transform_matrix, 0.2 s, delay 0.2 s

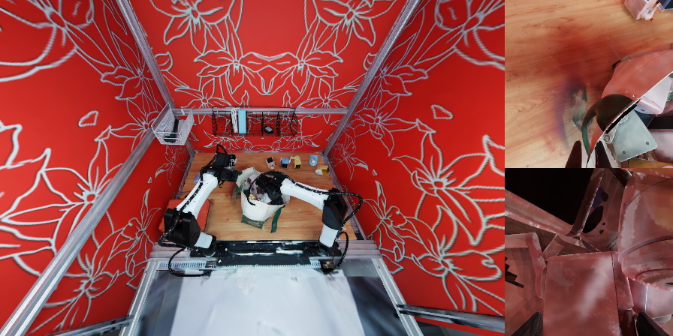R 250 -49 109, 22 -10 -97, 88 45 16, 75. L 354 180 198, 51 -29 -81, -32 -94 13, 10. Camera -149 80 879, 64 -1 -77, -1 -100 1
right matrix: -0.424 0.878 0.225 0.250 0.887 0.452 -0.095 -0.049 -0.185 0.159 -0.970 0.109; gripper: 0.075
left matrix: 0.799 -0.317 0.511 0.354 -0.189 -0.939 -0.287 0.180 0.571 0.132 -0.810 0.198; gripper: 0.010

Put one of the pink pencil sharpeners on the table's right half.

right matrix: -0.424 0.878 0.224 0.251 0.886 0.453 -0.096 -0.049 -0.186 0.158 -0.970 0.107; gripper: 0.076
left matrix: 0.799 -0.317 0.511 0.354 -0.189 -0.939 -0.286 0.180 0.571 0.132 -0.810 0.198; gripper: 0.000
